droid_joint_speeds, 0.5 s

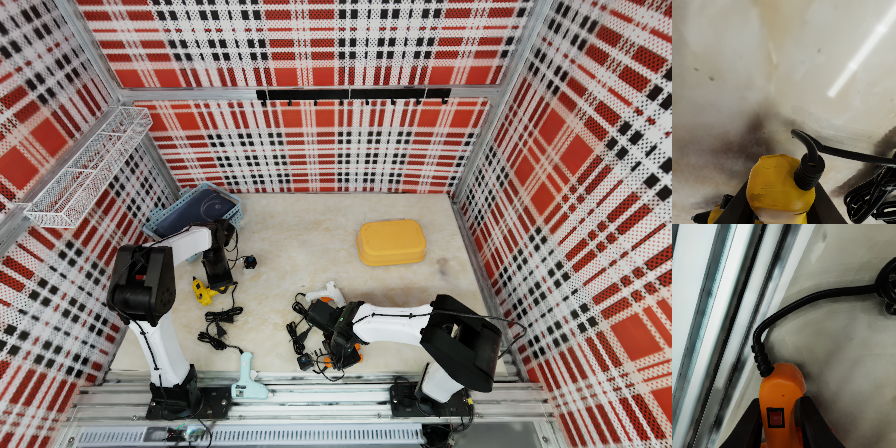R joints 61 89 43 -37 -9 -54, 104 -67 19, -8 18 -98, 91 41 0, 26. L joints -5 113 74 -59 -7 59, 324 299 31, -11 14 -98, -90 -44 4, 31. Camera -126 -69 881, 64 0 -77, -1 -100 0

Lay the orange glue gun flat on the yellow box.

[0.00, -0.06, 0.07, -0.24, 0.00, 0.03, 1.00, 0.00, 0.00, 0.00, 0.00, 0.00, 0.00, 0.35]
